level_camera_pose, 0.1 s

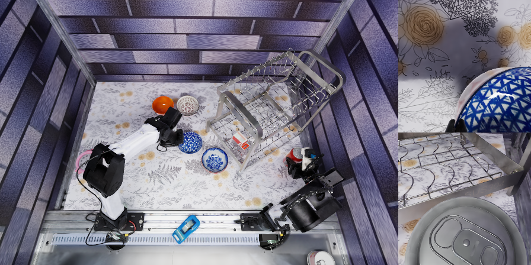R 445 914 346, -16 43 89, 98 1 18, 65. L -87 919 424, 26 95 18, 96 -27 2, 3. Camera 980, 1 89 46, 100 -1 0
R611728336484543589598501518065 L478730356526595518596473502003

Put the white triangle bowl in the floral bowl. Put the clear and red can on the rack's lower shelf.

R611723336484543589598501518050 L479713356529594519596471501000
